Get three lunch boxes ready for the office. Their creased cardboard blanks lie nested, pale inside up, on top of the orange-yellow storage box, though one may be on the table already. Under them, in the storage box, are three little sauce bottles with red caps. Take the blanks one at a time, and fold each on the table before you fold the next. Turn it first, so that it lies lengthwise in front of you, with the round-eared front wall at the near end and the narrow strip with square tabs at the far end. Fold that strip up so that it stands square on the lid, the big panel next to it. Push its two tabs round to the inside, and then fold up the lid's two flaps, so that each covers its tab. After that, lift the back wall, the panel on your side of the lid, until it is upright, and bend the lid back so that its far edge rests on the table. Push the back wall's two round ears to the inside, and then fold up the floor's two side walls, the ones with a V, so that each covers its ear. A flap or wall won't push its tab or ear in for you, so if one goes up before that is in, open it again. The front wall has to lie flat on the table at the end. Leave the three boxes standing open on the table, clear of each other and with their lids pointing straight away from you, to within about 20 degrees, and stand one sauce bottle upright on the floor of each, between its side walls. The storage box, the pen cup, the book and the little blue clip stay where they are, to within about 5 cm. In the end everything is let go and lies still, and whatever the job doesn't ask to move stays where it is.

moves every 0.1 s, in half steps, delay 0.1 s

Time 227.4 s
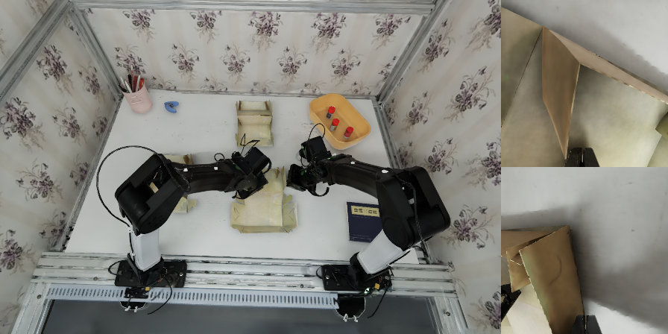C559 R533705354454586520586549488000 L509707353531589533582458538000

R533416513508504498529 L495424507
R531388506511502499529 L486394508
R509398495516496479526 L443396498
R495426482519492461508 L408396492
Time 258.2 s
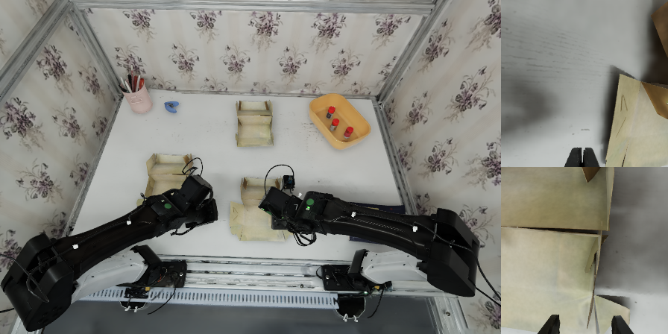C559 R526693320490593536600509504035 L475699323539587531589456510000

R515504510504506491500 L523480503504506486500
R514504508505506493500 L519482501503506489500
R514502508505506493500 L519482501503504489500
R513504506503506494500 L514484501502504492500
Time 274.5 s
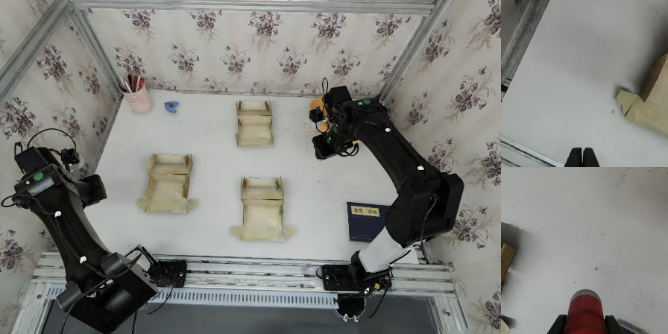C559 R554672361492598519592501539025 L395668324483591537591501541000

R400488405509522504500
R400490405507522505500
R400492405507522505500
R402494404506524503500
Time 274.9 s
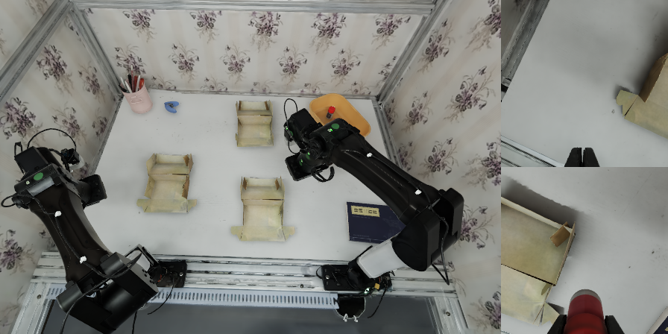C559 R534671344492598520593500538025 L395668324483591537591501541000

R406494404505526504500
R418522416504526502500
R425548432503526501500
R454570471504522500500
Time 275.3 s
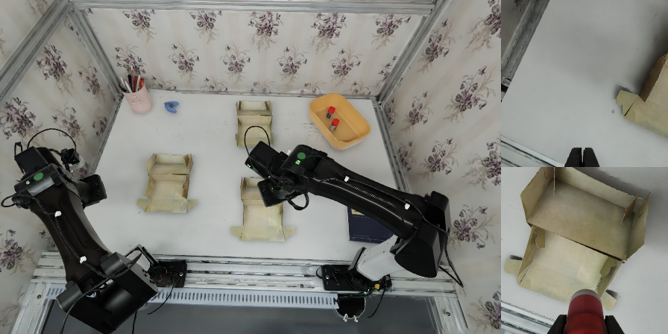C559 R516673326491597522594500535025 L395668324483591537591501541000

R479580500505518501500
R497562520506514503500
R499540526507512505500
R497518527508508507500
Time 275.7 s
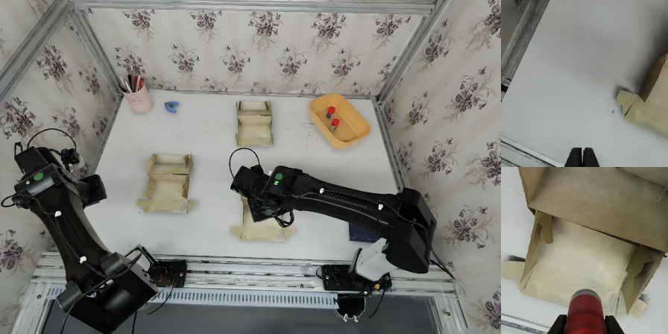C559 R512685322495598521595499530025 L395668324483591537591501541000

R501508522509506504500
R505504518507504501500
R509502516506504499500
R510502513504504500500
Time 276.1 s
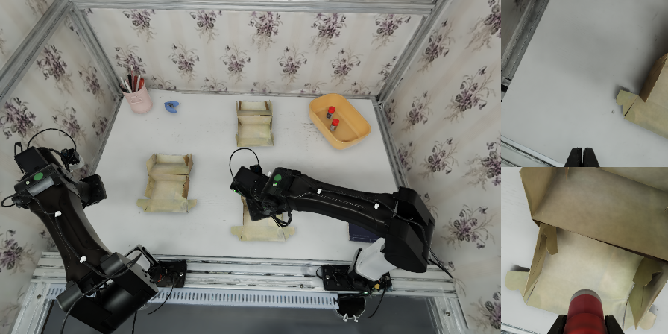C559 R511686323493597522596501529025 L395668324483591537591501541000

R511502512504504500500
R510502510
R507498508
R503494505
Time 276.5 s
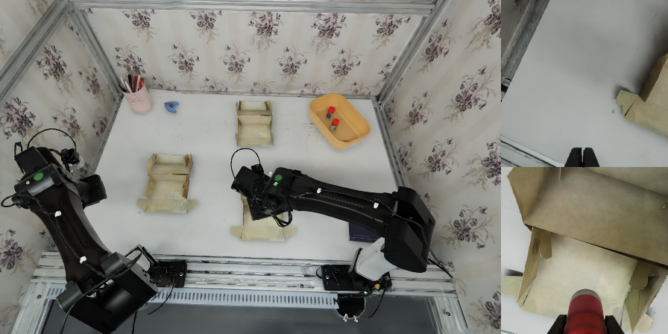C559 R512687324494597523596500527025 L395668324483591537591501541000

R501494502
R501494502
R500496500
R502496499
R499496498
R499496498
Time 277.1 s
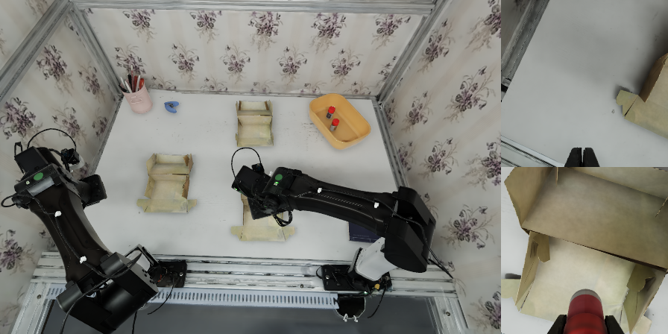C559 R512687325494597524596500527025 L395668324483591537591501541000

hold
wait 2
R498516501
R499532503
R497558506
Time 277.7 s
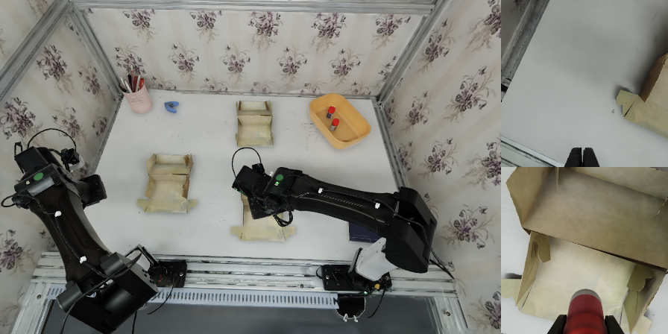C559 R512687325493597525596500527025 L395668324483591537591501541000

R494574510
R489572513
R487566514
R486550512
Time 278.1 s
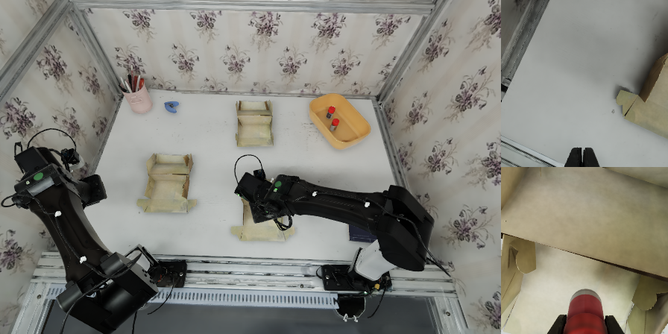C559 R513696325494597524597500526025 L395668324483591537591501541000

R489538509
R491528505
R495522503
R498520501
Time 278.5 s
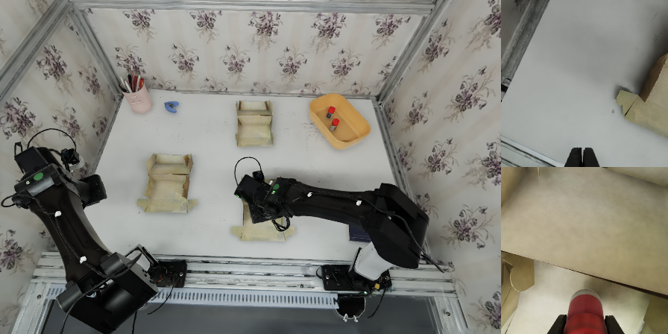C559 R512700326492596526597502526025 L395668324483591537591501541000

R500520500497498495500
R502520499496498493500
R502520499496498493500
R502516499497498495500
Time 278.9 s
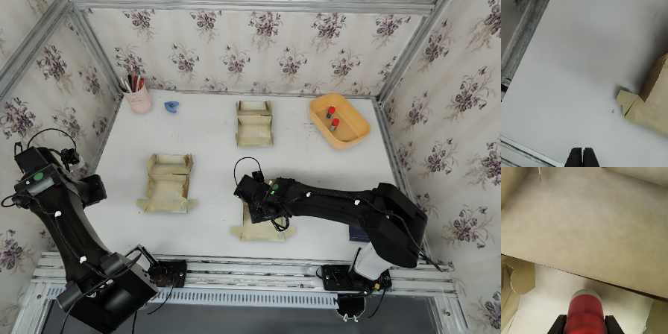C559 R512701326492596525597501526025 L395668324483591537591501541000

R500506500
hold
hold
R498498501500500500517
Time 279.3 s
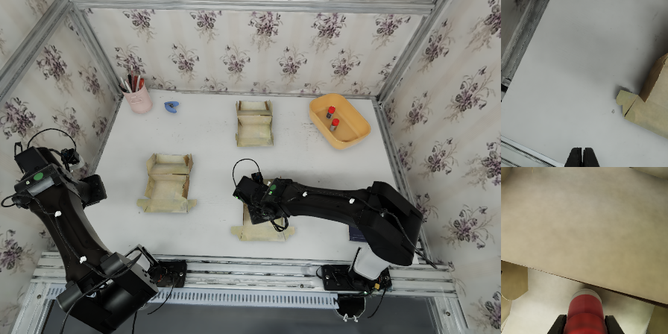C559 R512702326494597524596499527025 L395668324483591537591501541000

R498498501500500500517
R499484498500500500511
R500468496
R502434492
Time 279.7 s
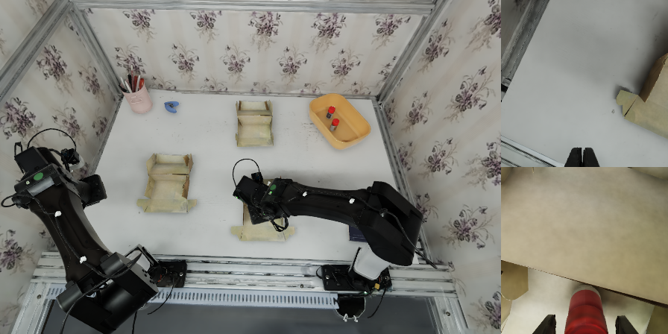C559 R512702326494597524596499527040 L395668324483591537591501541000

R504406486
R511370491
R521348497501498502500
R559380531503494501505
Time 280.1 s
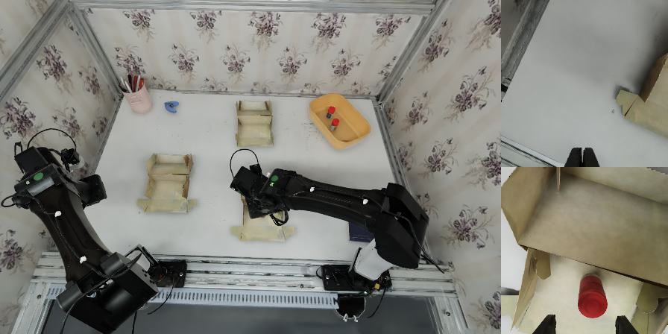C559 R510688327492596526596501527040 L395668324483591537591500541000

R595424561505488497505
R622472585506482494500
R616494591507474496500
R600502590509466500500
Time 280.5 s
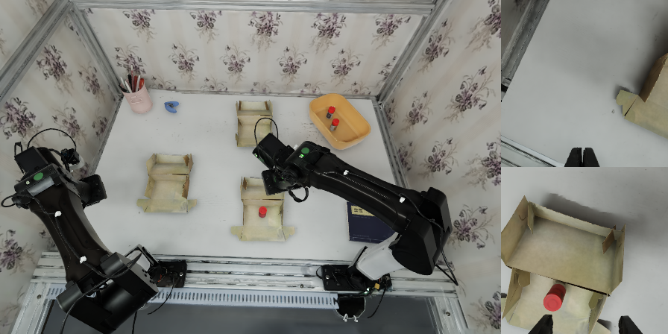C559 R524676341491595529596501526045 L395668324483591537591500541000

R585496597512462505500
R577490603517460509500
R575492607518460511500
R571496609518460511500
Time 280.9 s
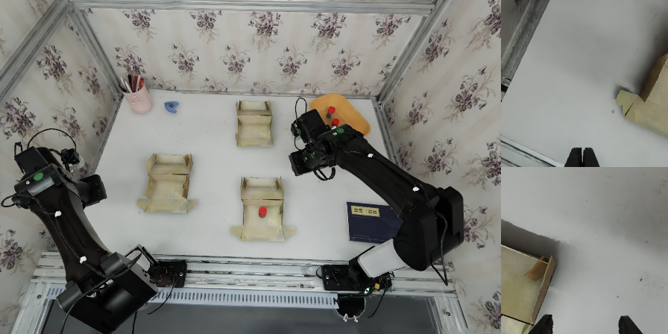C559 R543677357488594532594500534045 L395668324483591537591500541000

R567496614517460509500
R564488620520460511500
R563482623522460510500
R566482619523460512500
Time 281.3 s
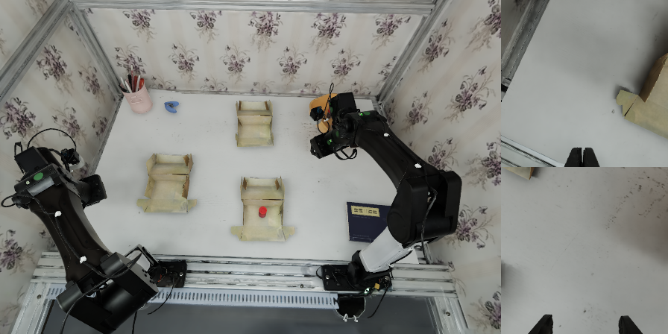C559 R559679376482592534590501544045 L395668324483591537591500541000

R566486616520460511500
R567488614519462512500
R566490612516464512500
R564496604514464513500
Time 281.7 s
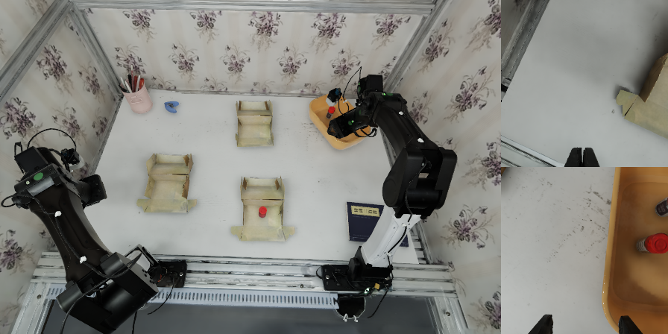C559 R576678397475588540584499555045 L395668324483591537591500541000

R563502598511464512500
R535522570507470512500
R508538542502474512500
R479544507495480512500
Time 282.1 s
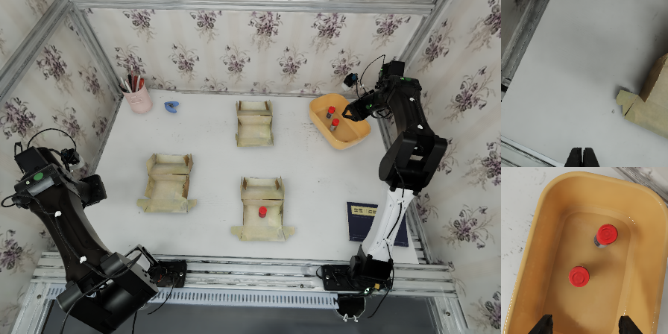C559 R590680416469584544578496563045 L395668324483591537591500541000

R464532502497484511500
R466514501499490510500
R468502500500492509500
R470502501500492509500
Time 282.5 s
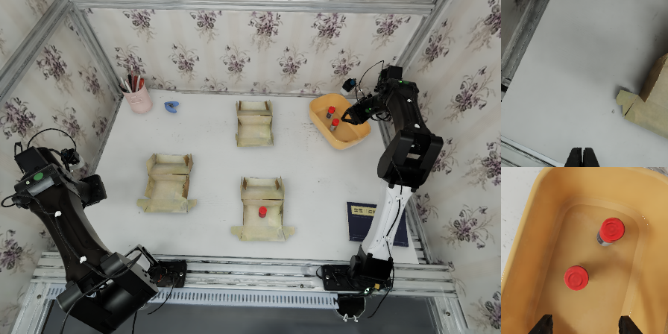C559 R590685416466585541575498566045 L395668324483591537591500541000

R470502501500492509500
R470502501500492509500
R470502501500494509500
R472502500499494507500
R481504499499496505500
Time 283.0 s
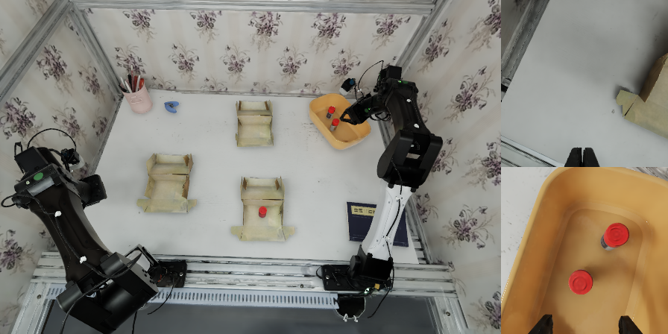C559 R588685416463584541574499568045 L395668324483591537591500541000

R490506499
R499506498
R503504498
R503500498
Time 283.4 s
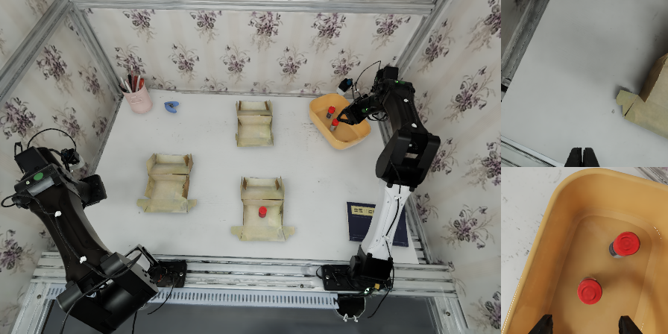C559 R586686416461583540572501569045 L395668324483591537591500541000

hold
R503500498
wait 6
R501512502
R500526504
R499546510
R498560517
R495566524
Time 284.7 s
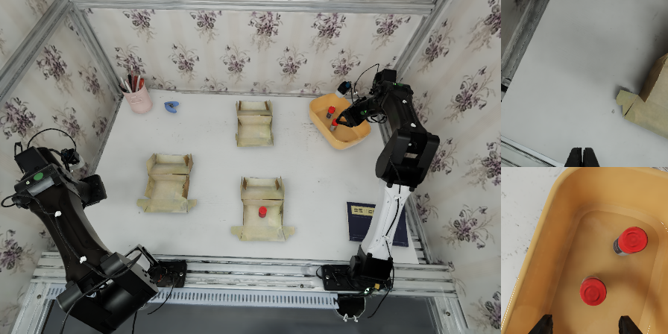C559 R586689416461584538572502569045 L395668324483591537591500541000

R492568526
R490554527506502499500
R487540526508502498500
R488524523508502498500
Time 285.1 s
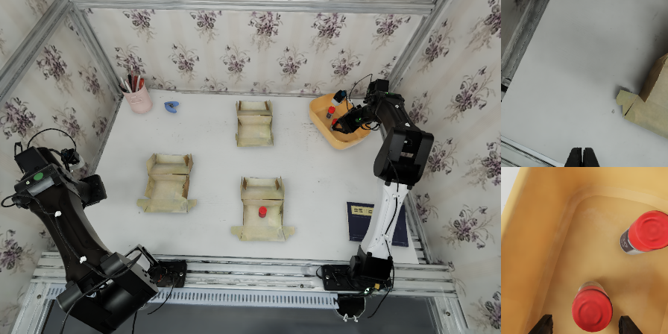C559 R586700417460584537573504569045 L395668324483591537591500541000

R491516521508502498500
R494510517505500497495
R496510514503500498495
R494508510503500498492
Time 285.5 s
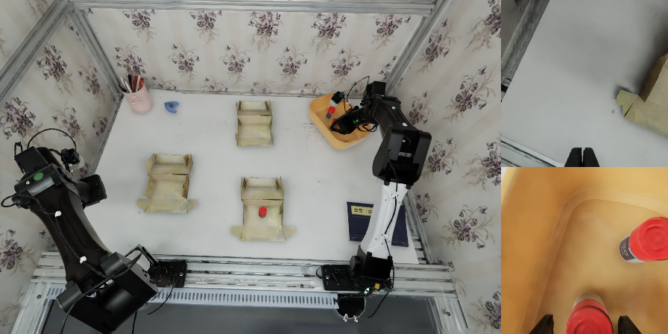C559 R585702418461583539573502568042 L395668324483591537591500541000

R495504512503500498492
R495500512503500498492
R496500509503500498492
R496500509503500498492
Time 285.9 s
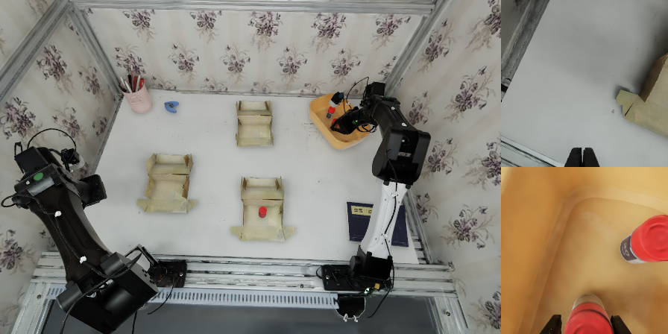C559 R585703419461583539573502568031 L395668324483591537591500541000

R498498508503500498492
R499500505502500499492
R499500503502500499492
R501500502500500500495
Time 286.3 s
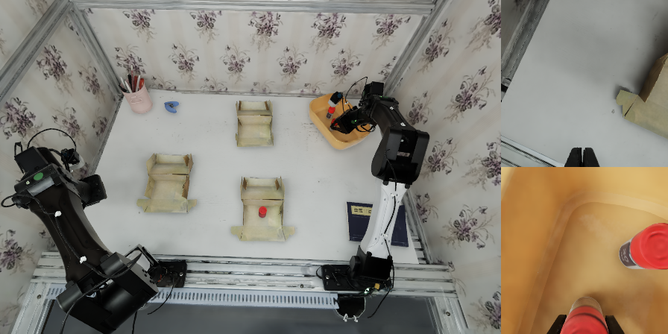C559 R584703420461583540573501568025 L395668324483591537591500541000

R500500500500500500495
R508470493500500500506
R513440486
R521392476
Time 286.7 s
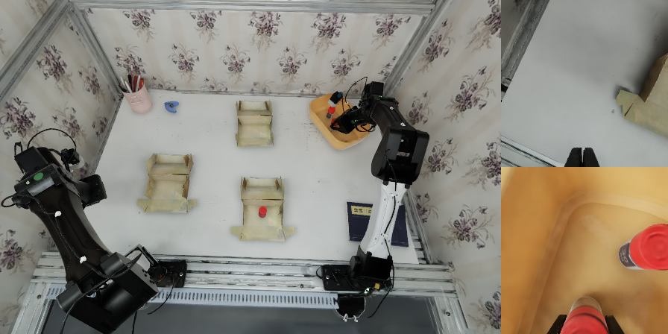C559 R584703420461583540573501568025 L395668324483591537591500541000

R531348469
R535328464
R536326454
R517352449502502499500
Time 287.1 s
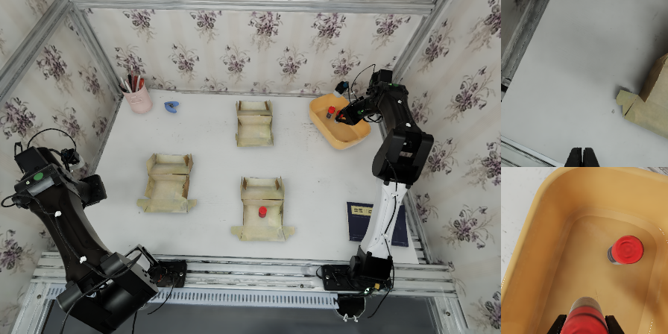C559 R586688419461583540573501568025 L395668324483591537591500541000

R495380447498504501500
R450416453497512502500
R411434461499518503500
R369446468503526501500
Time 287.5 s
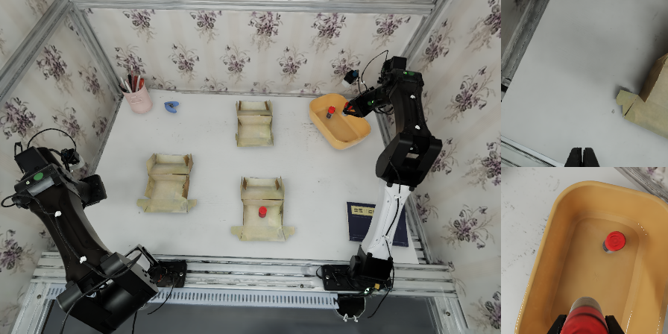C559 R586677414463584539576503565025 L395668324483591537591500541000

R354444486512532500500
R358444500516540500500
R369446508517546502500
R378448512517550502500
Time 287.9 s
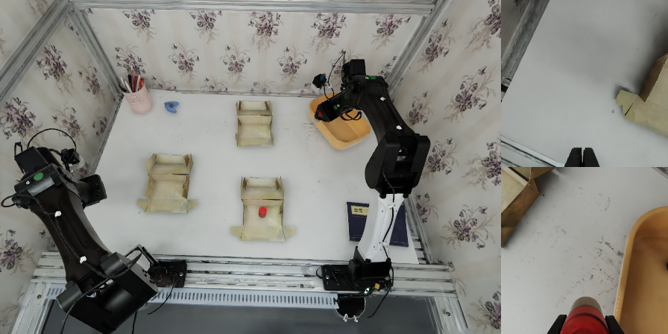C559 R558677409468587539581504559025 L395668324483591537591500541000

R379450509518552504500
R377450506516552504500
R377454503514552504500
R378458507512552505500
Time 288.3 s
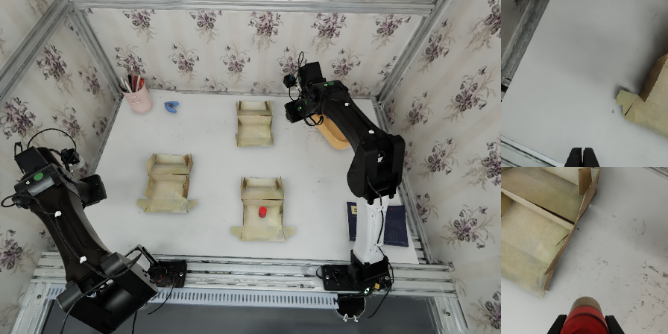C559 R533675407477586546590501544025 L395668324483591537591500541000

R380470511509552504500
R401520517503548501500
R423560523499544498500
R470578528498534497500
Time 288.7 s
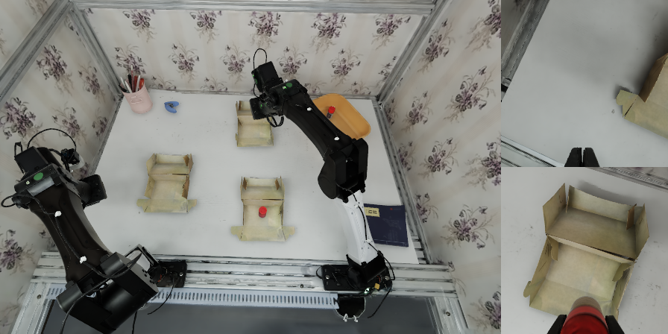C559 R508673409483582554596502528025 L395668324483591537591500541000

R504574532500526496500
R524540530502518496500
R523510536509514500500
R521494532510510501500
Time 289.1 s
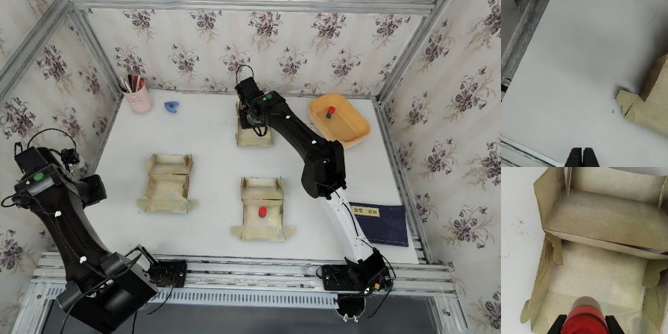C559 R503688410490585551598500520025 L395668324483591537591500541000

R519484529510508501500
R518476527510508501500
R518474524510508501500
R519476521510508501500
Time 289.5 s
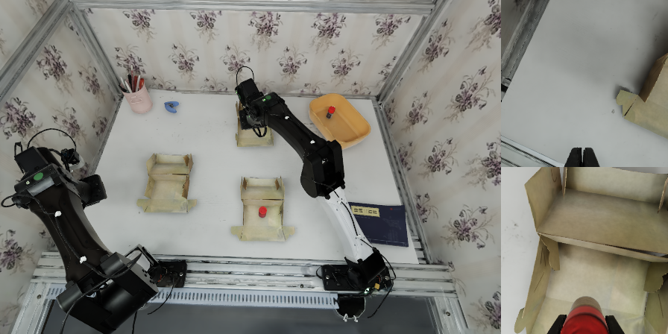C559 R503690411490585552598500518025 L395668324483591537591500541000

R521480520509506500500
R519480517509506500500
R513482511506504499500
R505484504
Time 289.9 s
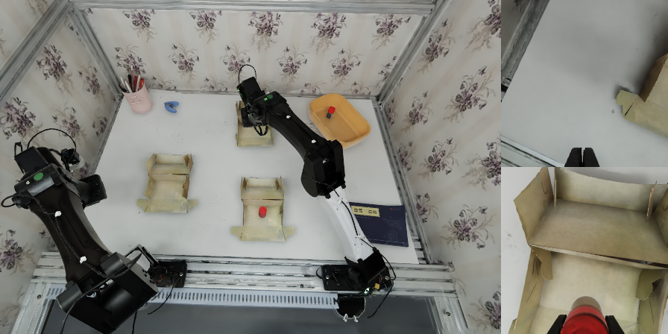C559 R505689414492584554599499515025 L395668324483591537591500541000

R497482499
R496484498
R496484498
R496484498
R497484499
R497484499
R500484500
R500486500
